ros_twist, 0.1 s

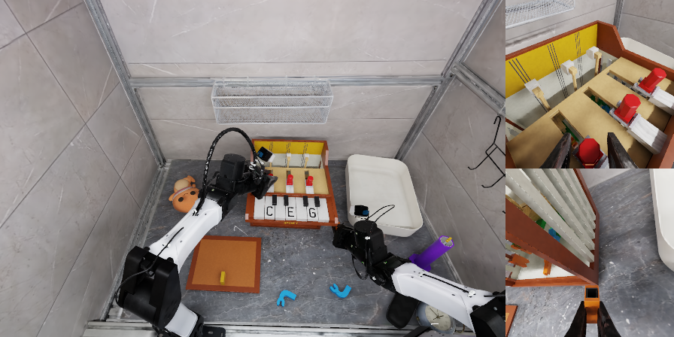R 343 -145 109, 80 29 -52, 6 -91 -40, 11. L 423 92 271, 65 -64 -40, -70 -71 -1, 35. Camera -102 92 877, 67 7 -73, 8 -100 -2

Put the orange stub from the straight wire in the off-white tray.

right_twist: {linear: {x: 0.038, y: -0.112, z: 0.078}, angular: {x: -0.03, y: 0.20, z: 0.01}}
right_gripper: {position: 0.000}
left_twist: {linear: {x: 0.000, y: 0.000, z: 0.000}, angular: {x: 0.00, y: 0.00, z: 0.00}}
left_gripper: {position: 0.036}
